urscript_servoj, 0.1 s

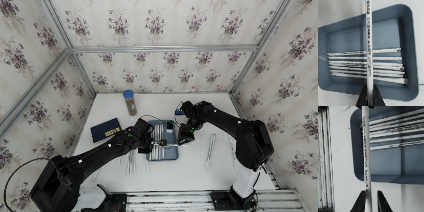R joints 27 112 86 -70 -31 -55, 259 -65 106, -30 43 -85, 93 -6 -36, 16. L joints -36 82 49 -28 12 59, 254 82 95, 27 -43 -86, -94 5 -32, 6. Camera -60 51 789, 65 -1 -76, -2 -100 0
servoj([0.4699, 1.9544, 1.4937, -1.2146, -0.5445, -0.9512]) # right
rq_move(210) # right
servoj([-0.6250, 1.4325, 0.8538, -0.4933, 0.2024, 1.0264]) # left
rq_move(238) # left

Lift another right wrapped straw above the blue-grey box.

servoj([0.3989, 1.7531, 1.3103, -1.1198, -0.5179, -0.8200]) # right
rq_move(209) # right
servoj([-0.6472, 1.4372, 0.8625, -0.4953, 0.1710, 0.9492]) # left
rq_move(244) # left
